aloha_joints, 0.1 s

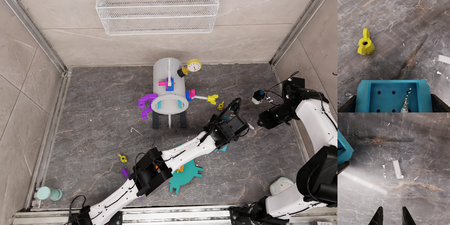R joints -15 101 80 -61 -8 -40, 346 -373 108, 15 12 -98, 43 -90 -4, 24. L joints -60 151 134 -33 -21 -24, 369 -238 55, 59 -35 -72, -49 -87 2, 81. Camera 33 30 838, 45 -2 -89, -4 -100 0
[-1.044, 2.634, 2.331, -0.575, -0.361, -0.420, 0.88, -0.254, 1.765, 1.388, -1.069, -0.145, -0.699, 0.26]

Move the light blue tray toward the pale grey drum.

[-1.042, 2.678, 2.316, -0.519, -0.368, -0.405, 0.77, -0.254, 1.765, 1.388, -1.069, -0.145, -0.699, 0.26]
